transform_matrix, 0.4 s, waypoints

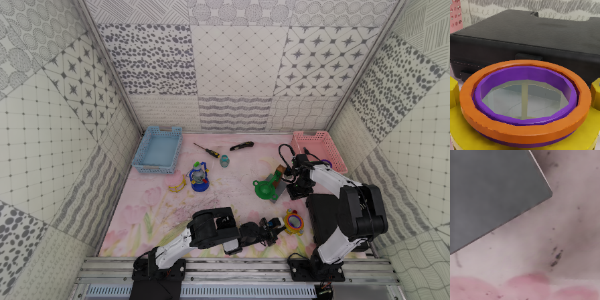R 290 -275 44, 0 -1 -100, 30 -95 1, 22. L 151 -197 52, 30 -95 -8, -95 -30 0, 7. Camera -112 59 886, 63 0 -77, 1 -100 1
right matrix: 0.954 0.301 -0.004 0.290 0.301 -0.954 -0.006 -0.275 -0.005 0.005 -1.000 0.044; gripper: 0.022
left matrix: 0.021 -0.955 0.297 0.151 -0.074 -0.298 -0.952 -0.197 0.997 -0.002 -0.077 0.052; gripper: 0.007

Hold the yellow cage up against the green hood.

right matrix: 0.954 0.301 -0.004 0.290 0.301 -0.954 -0.006 -0.275 -0.006 0.005 -1.000 0.044; gripper: 0.017
left matrix: 0.023 -0.925 0.380 0.157 -0.059 -0.381 -0.923 -0.185 0.998 -0.001 -0.063 0.074; gripper: 0.000
